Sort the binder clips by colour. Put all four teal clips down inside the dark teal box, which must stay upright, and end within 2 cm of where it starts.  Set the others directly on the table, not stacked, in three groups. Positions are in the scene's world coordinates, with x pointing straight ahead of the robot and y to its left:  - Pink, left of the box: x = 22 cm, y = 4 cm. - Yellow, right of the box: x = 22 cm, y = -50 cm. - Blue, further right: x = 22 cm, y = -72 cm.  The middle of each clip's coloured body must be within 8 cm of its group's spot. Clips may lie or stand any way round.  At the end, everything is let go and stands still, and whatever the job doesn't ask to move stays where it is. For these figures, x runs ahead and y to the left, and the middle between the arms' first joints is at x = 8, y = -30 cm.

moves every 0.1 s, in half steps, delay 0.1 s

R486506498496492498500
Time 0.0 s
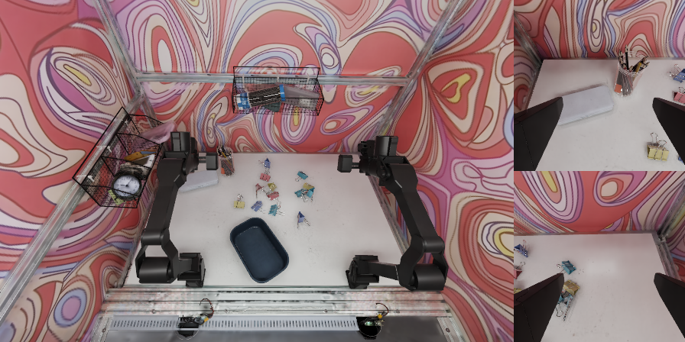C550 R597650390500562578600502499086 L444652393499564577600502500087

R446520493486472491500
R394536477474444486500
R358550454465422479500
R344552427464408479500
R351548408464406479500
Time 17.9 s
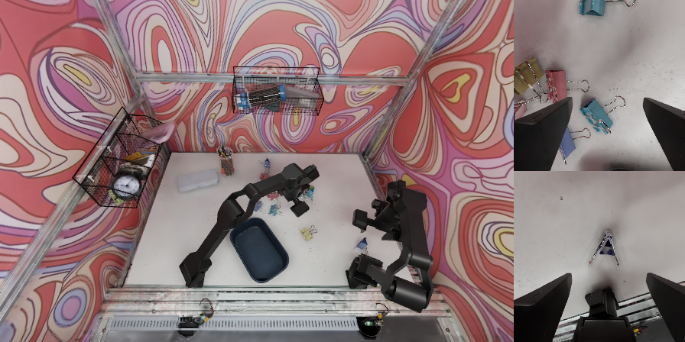C550 R610690331500600500592500462071 L530704381494597522557522421068

L362478597509478524500
L442492535504492511500
L491498505
hold
hold
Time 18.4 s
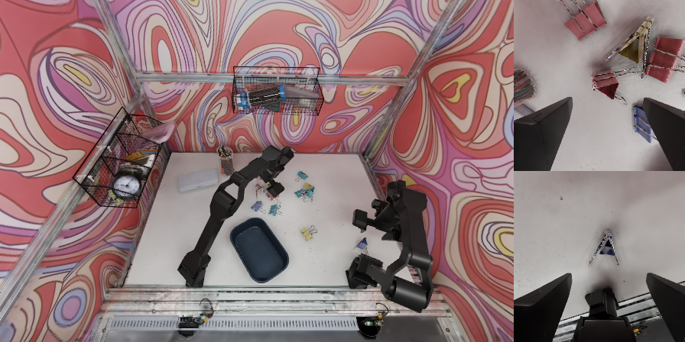C550 R610690331500600500592500462071 L507701399477594526562535430068

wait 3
L498510504500498500489
L494522508497498501489
L493530510
L492530507500500500505
L494528508
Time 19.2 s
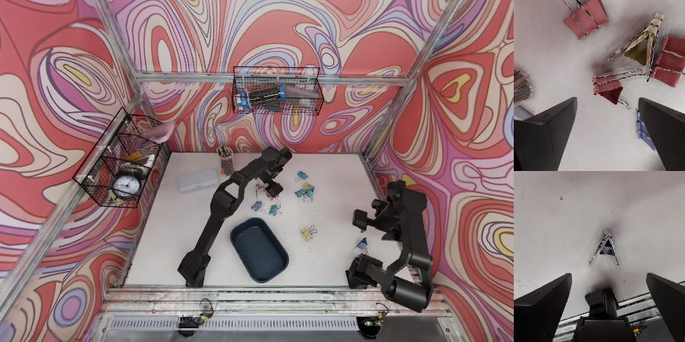C550 R610690331500600500592500462071 L506705400476594525563534430057

L494530508
L494528508
L494530508
L494530508
L495520506
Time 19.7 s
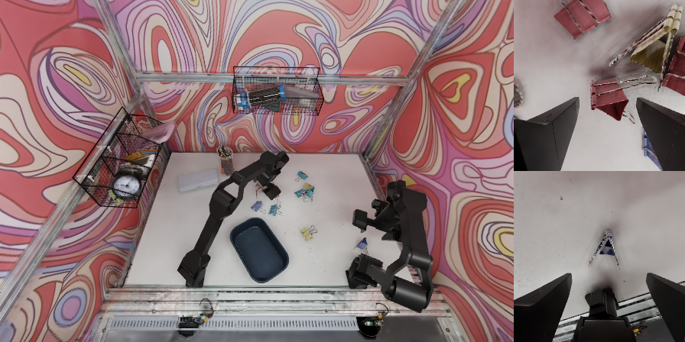C550 R610690331500600500592500462071 L504712402477594525563534431055

L497510501499500502460
L499502502500500500460
L502500501500500500460
L500500500500500500471
L500502500500500500471
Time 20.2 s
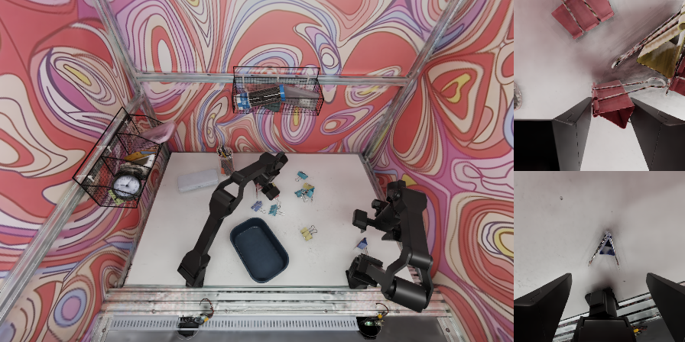C550 R610690331500600500592500462071 L504713403476594525563535431030

L500502500500500500471
L485454513
L474408523
L480426519
L492474507
L503504499
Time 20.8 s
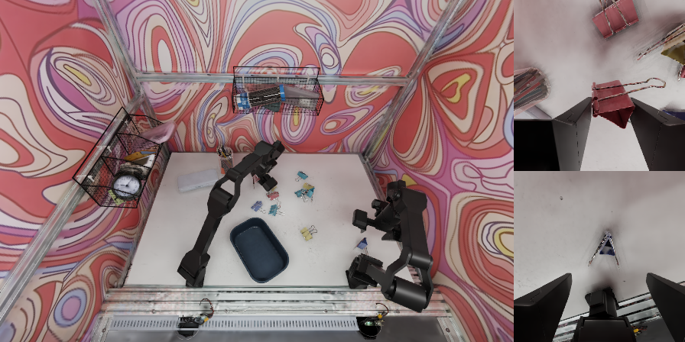C550 R610690331500600500592500462071 L500702406476594525563535431030

hold
hold
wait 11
L496498500
L481492498500496500490
L463488494500490500490
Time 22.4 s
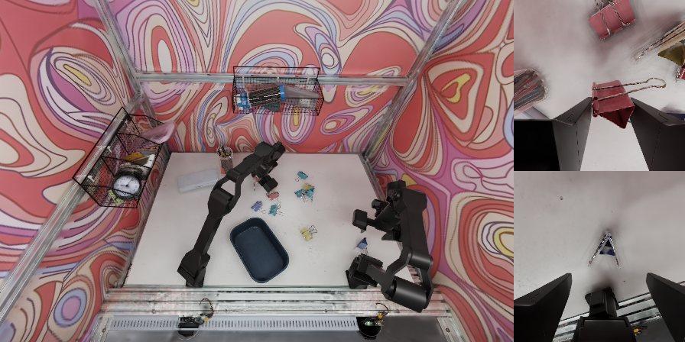C550 R610690331500600500592500462071 L500702406476594525563535431030

L441480490500484500490
L424478482498480499490
L409474473498476499490
L400476464500474500490
L390478453500472500490
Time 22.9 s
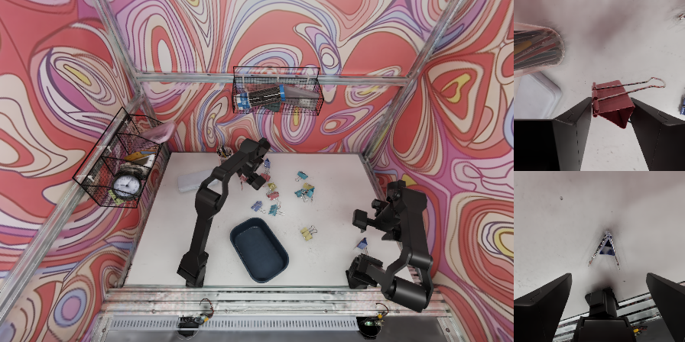C550 R610690331500600500592500462071 L482696401473594521574534442030

L385480440499468502490
L382486427497466501490
L385492415500464500490
L388500404500464500490
L397508395500462500490
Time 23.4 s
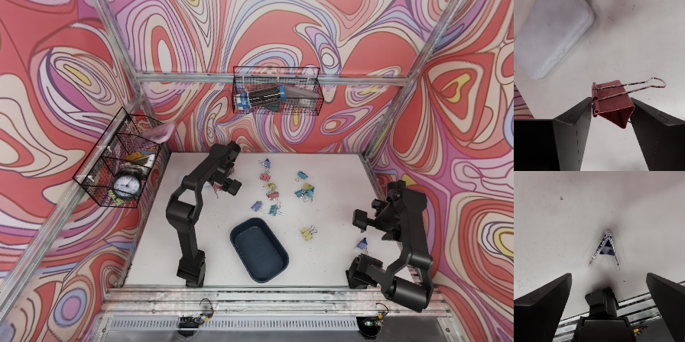C550 R610690331500600500592500462071 L454692384468594512587534465030

L408516391500462500490
L419526385497464501490
L430532386497466501490
L444536388500466500490
L457540394500468500490
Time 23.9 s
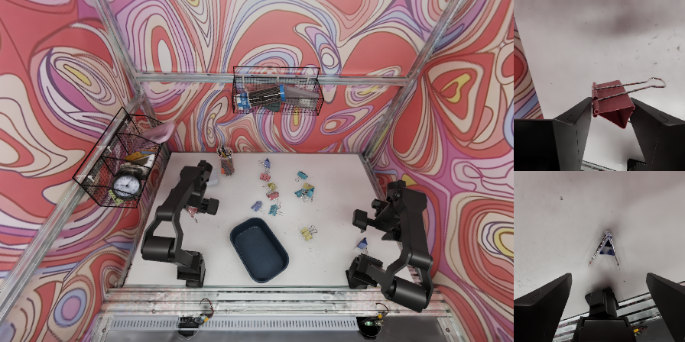C550 R610690331500600500592500462071 L433696356466594501594534494030

L465540404500472500490
L474540415499476502490
L483538428500478500490
L489534442500482500490
L493526457500486500490
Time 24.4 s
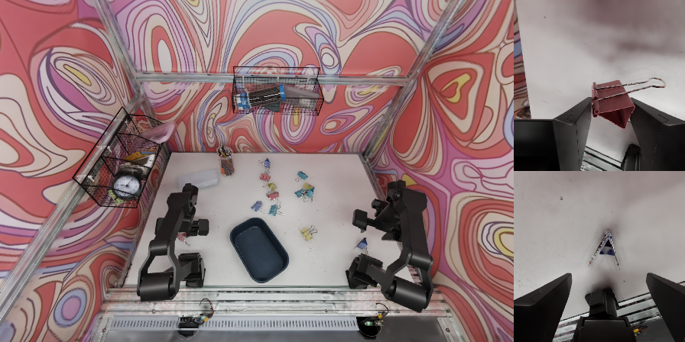C550 R610690331500600500592500462071 L426705335466594493593535515030

L498514477500494500490
L498506490
hold
hold
hold
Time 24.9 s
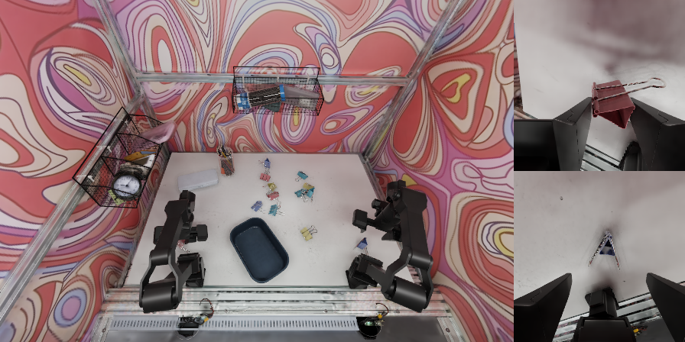C550 R610690331500600500592500462071 L425708330466594492592534520030

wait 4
L500512500
L500524500
L500526500497500501490
L500516500
L500510500
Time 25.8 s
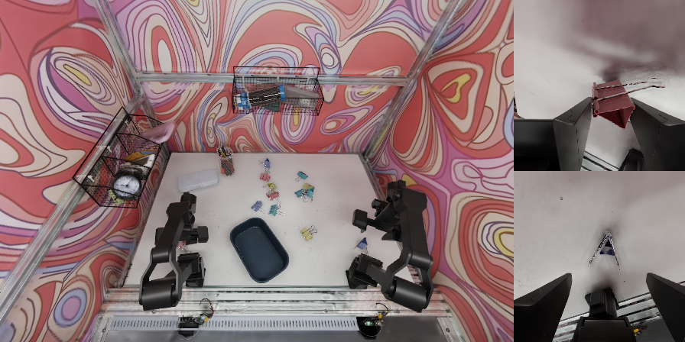C550 R610690331500600500592500462071 L426712330466594492592535519030

L500506500500498500524
L500502500500500500524
L500500500500500500523
hold
hold
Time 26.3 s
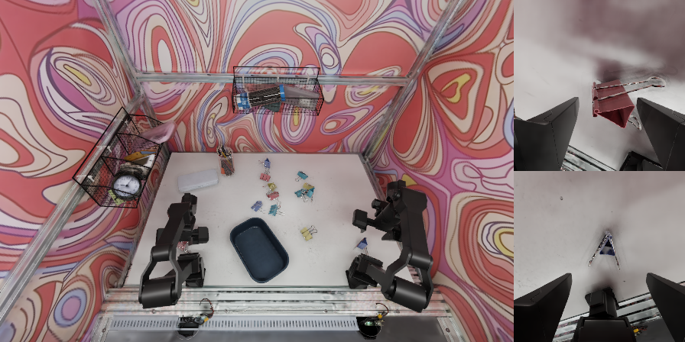C550 R610690331500600500592500462071 L426713330466594491592535519054

hold
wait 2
L500450500
L500400500
L500378500500500500519
L501386498498500499519
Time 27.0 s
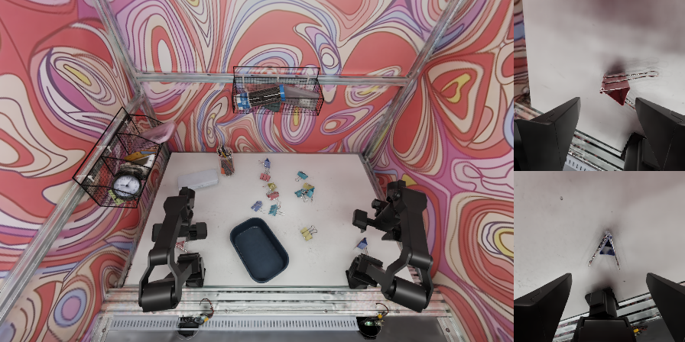C550 R610690331500600500592500462071 L426700330466594491592535519058

L500434500500500500508
L501478498
hold
hold
hold
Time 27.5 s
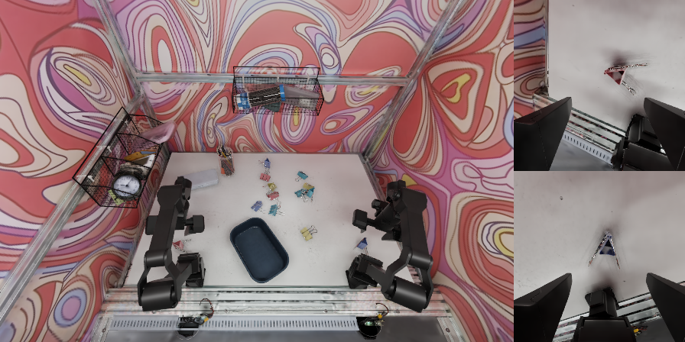C550 R610690331500600500592500462071 L426689331466594491592535519069

hold
R500498504500496500500
R495496520502486501500
R489496541504474500500
R481494564504462500500
R468494582506452501500
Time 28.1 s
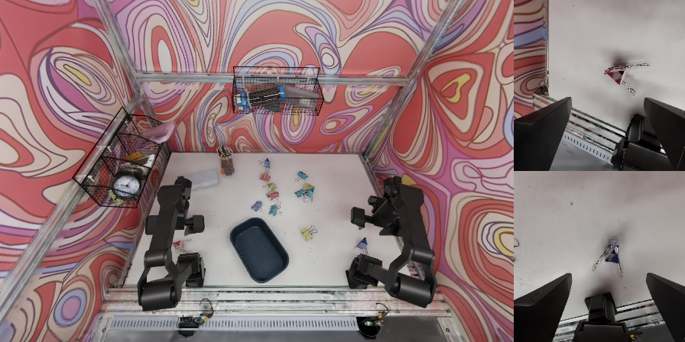C550 R608690336500600501596500474071 L426689331466594491592535519069

R449494595506444501500
R429498606509436500500
R404506605508430502500
R382512602510428502500
R361516590510426502500
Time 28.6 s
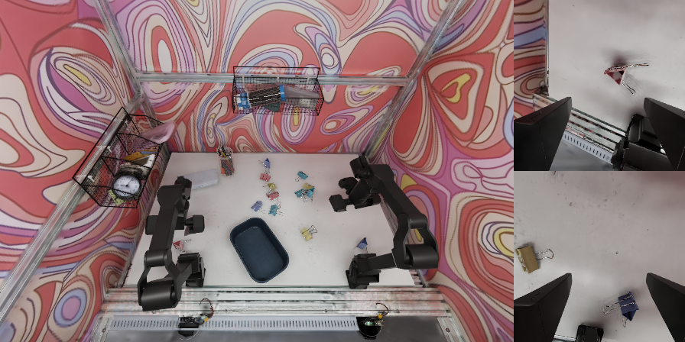C550 R591690361497600506596501527071 L426689331466594491592535519069

R345522573507426503500
R333528555507428503500
R333532532507434503500
R340534512507440503500
R356532497506446505500
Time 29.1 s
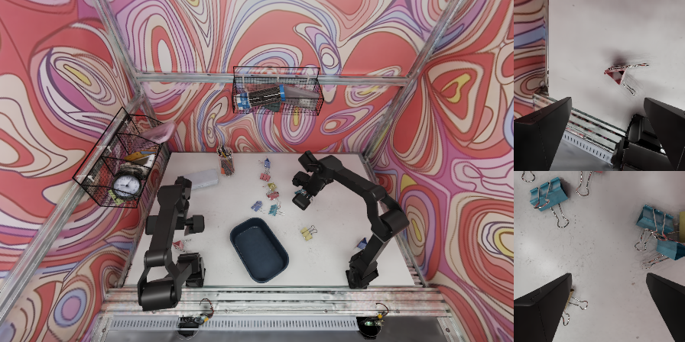C550 R551697374490599508563500578071 L426689331466594491592535519069

R380530488505456504500
R412524485504468502500
R445512490502482501500
R478504496502492501500
hold
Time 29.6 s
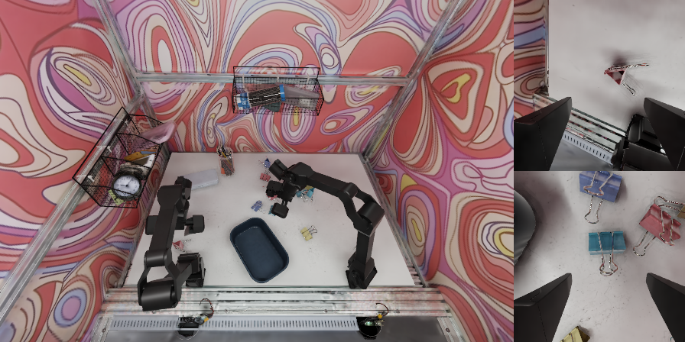C550 R528703372485599507538499593071 L426689331466594491592535519069

hold
hold
hold
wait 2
R500510504500494500468
R499522506497490501468
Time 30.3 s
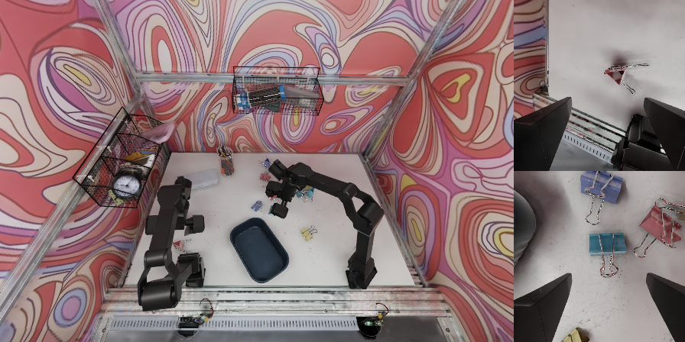C550 R527704372485599507537499593064 L426689331466594491592535519069

R498518504499492502482
R499520502
R496524503
R495530502
R496522500
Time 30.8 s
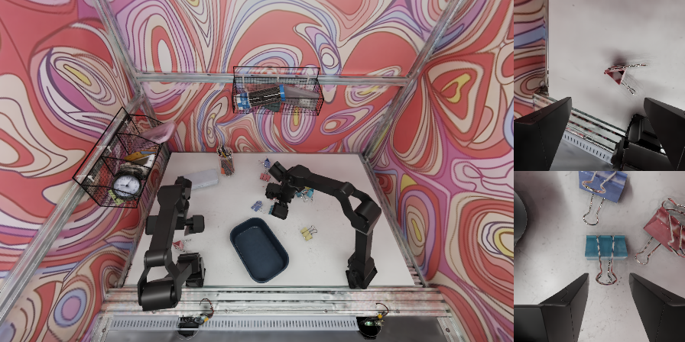C550 R527709373484598506533500594038 L426689331466594491592535519069

R498510499498500499461
R501502498498500499461
R498500499500498500476
R500500500500500500483
R500500500500500500483
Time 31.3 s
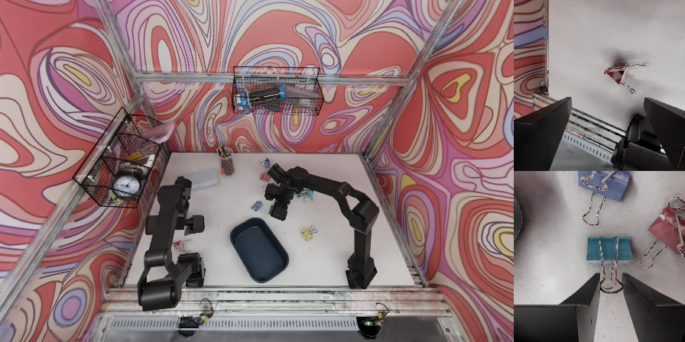C550 R527711373484599506533500594017 L426689331466594491592535519069

R500500500500500500483
R499452497
R501402498
R484380482500506500490
R465390462498510499490
R447408442500514500490
R443420434500516500490
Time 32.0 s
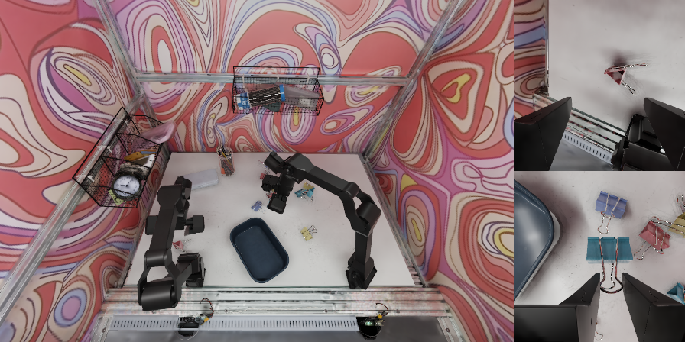C550 R522688368484599506537500593017 L426689331466594491592535519069

R465456457501510498490
R488486488
R503502504
hold
hold
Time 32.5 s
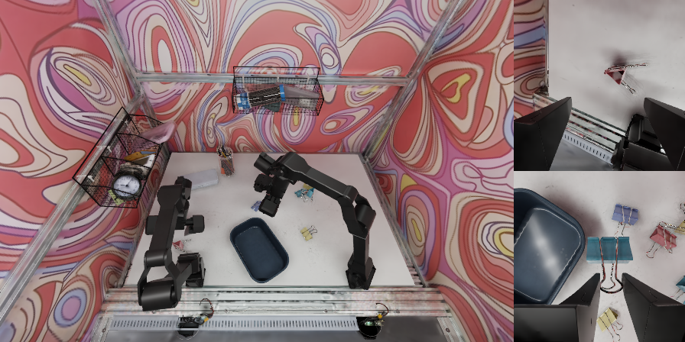C550 R516681361486599507542500591017 L426689331466594491592535519069

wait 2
R493506492500502500490
R474520470500508500490
R456534444500514500490
R446546422499518502490
R449548415499518502490
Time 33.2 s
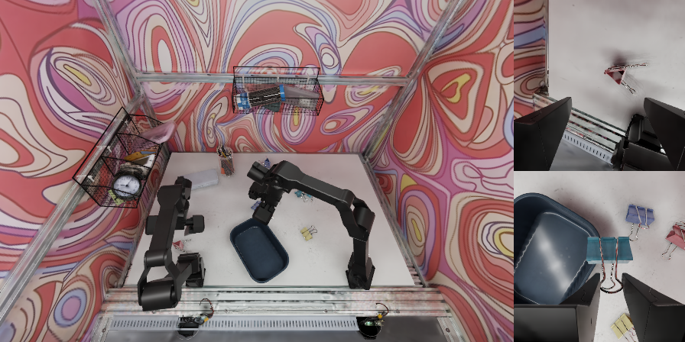C550 R510686353486599508547500588017 L426689331466594491592535519069

R461544422499516502490
R477528450501512503490
R491512481502506501490
hold
hold
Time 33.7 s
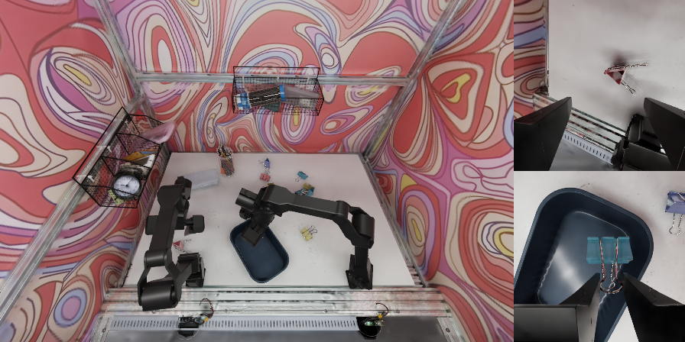C550 R503693340486598510556500583017 L426689331466594491592535519069

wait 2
R500512500
R502524501
R501530498
R500530500
R500530500
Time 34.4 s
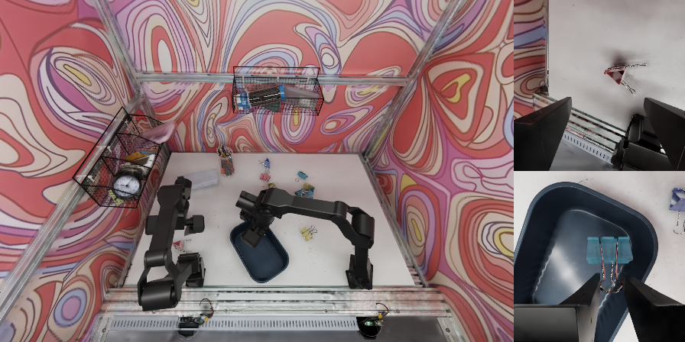C550 R503698340486599510556500583017 L426689331466594491592535519069

R500528500
R499526502
R500530500
R500530500
R500530500498500499490
